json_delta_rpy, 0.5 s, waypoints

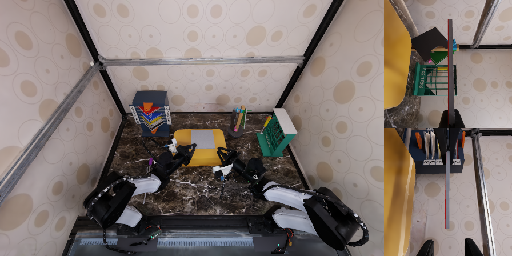R 288 -83 200, 73 68 -1, 1 0 100, 29. L 319 46 199, 71 -70 -1, 1 -1 100, 5. Camera -123 54 879, 64 0 -77, -1 -100 -1

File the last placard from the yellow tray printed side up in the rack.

{"right": {"position": {"x": -9.2, "y": -103.7, "z": -1.0}, "rotation": {"roll": 19.6, "pitch": 30.4, "yaw": -10.0}, "grip": 0.42}, "left": {"position": {"x": 3.5, "y": 11.9, "z": 3.4}, "rotation": {"roll": 32.2, "pitch": -21.9, "yaw": 3.8}, "grip": 0.00}}
